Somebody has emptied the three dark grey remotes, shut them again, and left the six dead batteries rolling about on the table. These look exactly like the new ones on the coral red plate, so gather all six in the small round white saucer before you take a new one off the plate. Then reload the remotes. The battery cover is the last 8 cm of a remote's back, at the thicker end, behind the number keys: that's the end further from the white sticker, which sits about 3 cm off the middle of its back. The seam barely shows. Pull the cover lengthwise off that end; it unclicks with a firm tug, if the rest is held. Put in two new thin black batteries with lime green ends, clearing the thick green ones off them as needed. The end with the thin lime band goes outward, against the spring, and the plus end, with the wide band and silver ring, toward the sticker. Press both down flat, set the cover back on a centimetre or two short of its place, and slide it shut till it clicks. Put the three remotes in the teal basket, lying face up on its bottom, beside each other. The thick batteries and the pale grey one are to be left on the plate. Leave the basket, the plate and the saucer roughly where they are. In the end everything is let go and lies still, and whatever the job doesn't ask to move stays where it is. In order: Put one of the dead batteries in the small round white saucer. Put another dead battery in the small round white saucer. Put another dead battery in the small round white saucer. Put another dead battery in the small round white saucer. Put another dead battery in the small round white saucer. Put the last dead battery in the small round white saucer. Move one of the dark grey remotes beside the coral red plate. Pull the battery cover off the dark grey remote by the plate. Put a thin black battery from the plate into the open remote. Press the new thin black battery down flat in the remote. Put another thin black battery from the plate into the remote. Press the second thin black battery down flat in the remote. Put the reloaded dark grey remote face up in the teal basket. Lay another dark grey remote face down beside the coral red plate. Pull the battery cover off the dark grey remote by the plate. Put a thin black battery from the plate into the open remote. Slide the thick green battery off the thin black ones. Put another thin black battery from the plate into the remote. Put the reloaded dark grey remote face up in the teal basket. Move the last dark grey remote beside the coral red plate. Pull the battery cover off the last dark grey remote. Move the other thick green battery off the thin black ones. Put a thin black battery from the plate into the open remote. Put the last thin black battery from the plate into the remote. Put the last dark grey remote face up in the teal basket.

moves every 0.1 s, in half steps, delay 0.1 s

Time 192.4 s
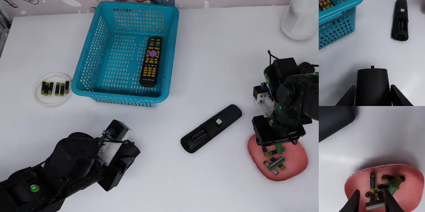C562 R562672313501600497598500518035 L473663306550568553574498433049

L502496502
L502496502
L502496502
R500514498500502500483 L502496502
R500524498500502500483 L502496502
R500530500500502500491 L502496502
R498520506
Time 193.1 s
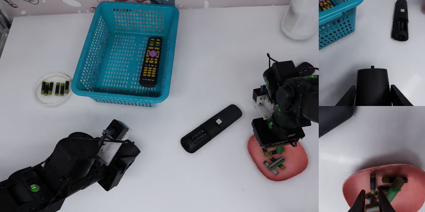C562 R562674312501600496598500518019 L473663306550568553574498433049

R498514510
R498512510
R498516506
R500520504
